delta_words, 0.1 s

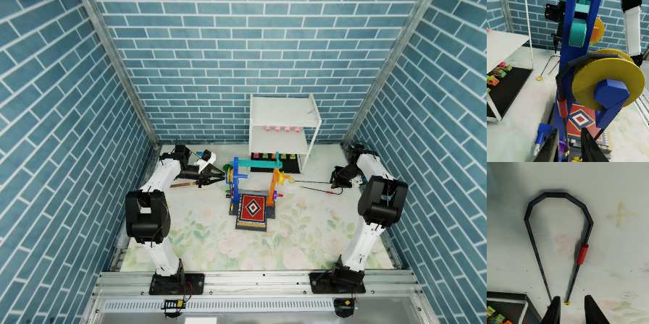R 439 824 531, -21 97 12, -8 11 -99, 25. L -84 667 469, 97 24 2, 6 -15 -99, 23. Camera 892, 0 78 63, 100 0 0

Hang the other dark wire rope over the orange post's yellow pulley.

R right 3 down 7 near 9 tipnear 6 cw 5 tipleft 3 L right 0 tipaway 0 open 1
